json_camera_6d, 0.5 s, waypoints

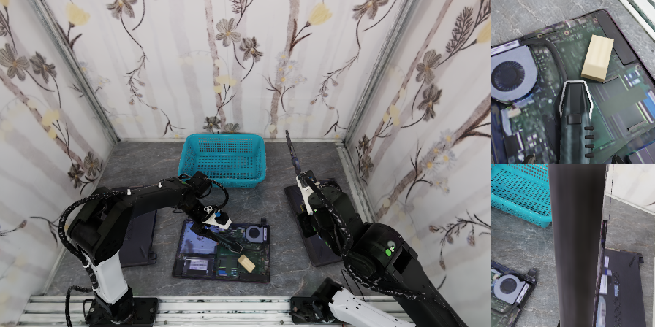R 162 106 640, -13 -23 96, 92 -38 4, 10. L -89 241 845, 62 71 34, -47 68 -57, 52. Camera 885, 1 -64 -77
{"right": {"position": [0.162, 0.106, 0.640], "rotation": [-0.356, -0.897, -0.261, 0.925, -0.379, 0.038], "gripper": 0.010}, "left": {"position": [-0.089, 0.241, 0.845], "rotation": [0.633, -0.189, -0.751, -0.469, 0.678, -0.566], "gripper": 0.052}}

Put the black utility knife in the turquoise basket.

{"right": {"position": [0.162, 0.106, 0.640], "rotation": [-0.357, -0.897, -0.261, 0.924, -0.379, 0.038], "gripper": 0.000}, "left": {"position": [-0.092, 0.261, 0.869], "rotation": [0.702, -0.105, -0.704, -0.468, 0.678, -0.567], "gripper": 0.053}}
